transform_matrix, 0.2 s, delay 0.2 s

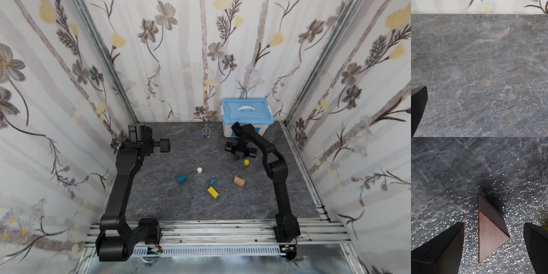R 427 -158 30, -4 -1 -100, -32 -95 2, 40. L 347 304 290, 77 0 -64, 0 -100 0, 86. Camera -121 64 894, 63 -1 -77, -1 -100 0
right matrix: 0.947 -0.320 -0.036 0.427 -0.321 -0.947 -0.007 -0.158 -0.032 0.019 -0.999 0.030; gripper: 0.040
left matrix: 0.639 0.002 0.769 0.347 -0.001 -1.000 0.003 0.304 0.769 -0.003 -0.639 0.290; gripper: 0.086

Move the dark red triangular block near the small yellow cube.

right matrix: 0.946 -0.321 -0.037 0.427 -0.322 -0.947 -0.007 -0.159 -0.033 0.019 -0.999 0.021; gripper: 0.012
left matrix: 0.638 0.002 0.770 0.347 -0.001 -1.000 0.003 0.304 0.770 -0.003 -0.638 0.291
